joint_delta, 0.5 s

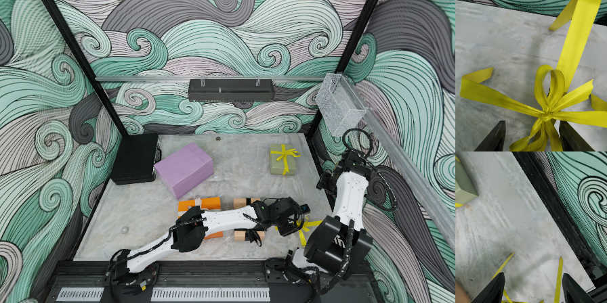R joints -31 82 73 -63 1 0, 258 -473 181, 28 -18 -94, -55 -84 0, 62. L joints -74 151 133 -29 2 2, 175 -337 54, 15 -66 -74, -98 -22 0, 56. Camera -129 -65 882, 65 0 -76, -1 -100 0

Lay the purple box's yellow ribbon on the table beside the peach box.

R500500500500500500501 L498532518504491490494
